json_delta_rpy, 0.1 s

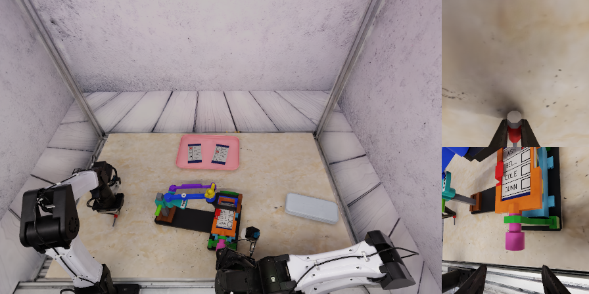R 88 -86 135, 60 39 -70, -14 -81 -57, 55. L 290 358 21, -2 1 -100, 5 -100 -1, 12. Camera -133 -67 892, 66 0 -75, 0 -100 0

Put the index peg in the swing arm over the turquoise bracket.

{"right": {"grip": 0.63}, "left": {"position": {"x": -0.1, "y": -2.6, "z": 9.1}, "rotation": {"roll": 0.6, "pitch": -0.3, "yaw": -0.7}, "grip": 0.00}}
